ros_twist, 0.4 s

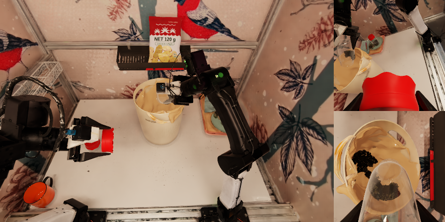R 382 -90 382, 53 46 -71, 79 2 61, 65. L 131 124 431, 24 -84 -48, -91 -2 -42, 66. Camera -127 -40 841, 67 -3 -74, -3 -100 1

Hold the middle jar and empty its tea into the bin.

right_twist: {linear: {x: -0.001, y: -0.001, z: 0.000}, angular: {x: 0.92, y: 0.75, z: -1.29}}
right_gripper: {position: 0.025}
left_twist: {linear: {x: 0.000, y: 0.000, z: 0.000}, angular: {x: 0.00, y: 0.00, z: 0.00}}
left_gripper: {position: 0.026}
